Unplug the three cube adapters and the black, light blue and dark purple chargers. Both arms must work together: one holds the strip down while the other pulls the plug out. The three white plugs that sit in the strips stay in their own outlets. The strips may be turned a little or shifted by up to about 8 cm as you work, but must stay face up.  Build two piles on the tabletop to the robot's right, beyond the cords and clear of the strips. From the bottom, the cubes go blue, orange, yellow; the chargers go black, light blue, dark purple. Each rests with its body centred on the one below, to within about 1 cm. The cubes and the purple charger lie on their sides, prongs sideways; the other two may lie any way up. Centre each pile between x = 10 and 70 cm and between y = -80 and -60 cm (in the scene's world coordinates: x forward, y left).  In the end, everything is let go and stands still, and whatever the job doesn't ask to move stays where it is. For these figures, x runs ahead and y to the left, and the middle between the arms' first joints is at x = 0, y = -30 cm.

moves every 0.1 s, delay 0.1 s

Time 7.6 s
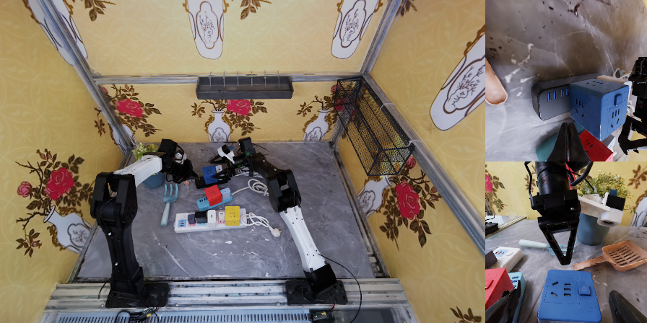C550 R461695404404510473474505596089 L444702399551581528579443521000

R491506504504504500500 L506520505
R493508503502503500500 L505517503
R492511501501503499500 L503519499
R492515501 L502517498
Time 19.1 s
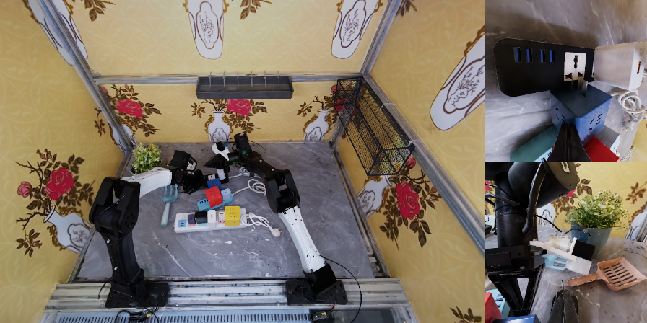C550 R456686403404509474474497597000 L456705389551581530579442521000

R532482494490511500514 L497490498
R538471498491514501506 L497486497
R533472503494514502500 L498487498
R529477498492516501504 L497484499
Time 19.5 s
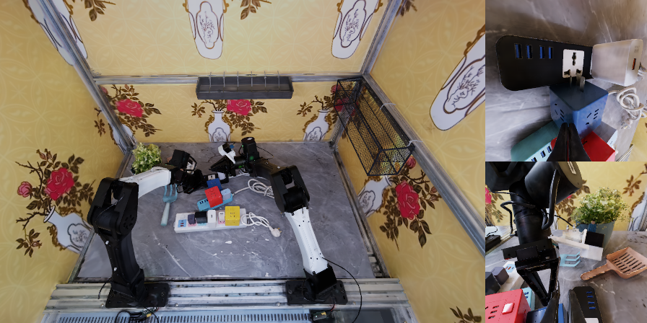C550 R465683398402508480481509598006 L456703388551581529579443521000

R526485490488518501510 L496483499
R523492478483520500519 L496482498499500501514
R521490476484522500514 L496482499499500502506
R520488477485523501521 L498486500498500504506
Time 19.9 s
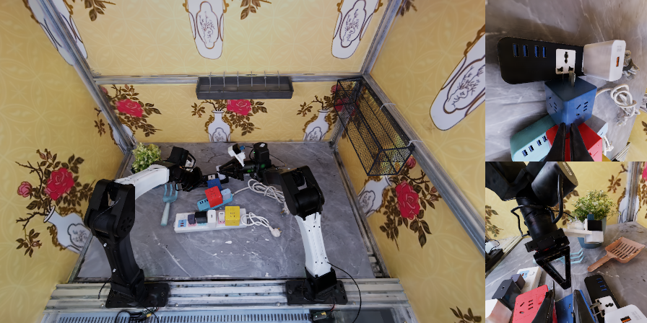C550 R474680390400507494496524597022 L456699388551581529579443521006

R520488477485524501514 L500491500496500507500
R518491477484524501520 L502497500494499510511
R517494478483523501513 L503503500493499512508
R511496489488518501507 L502512497492499511500
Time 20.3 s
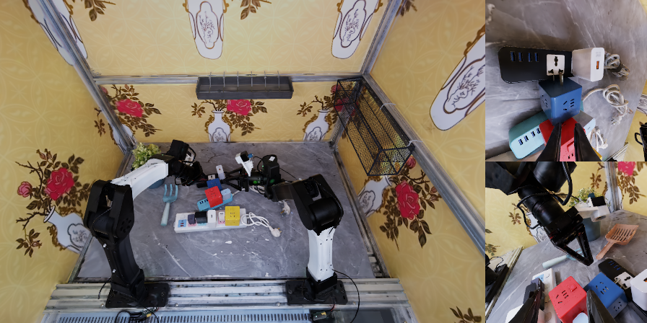C550 R480677378401509512514540591048 L457691390548582530581445521014

R510499495487519500511 L500522496489498512509
R510502496485521500510 L499525497488496513509
R510505496481523499512 L501523499488496514513
R508505502480523499507 L503520499489497515509
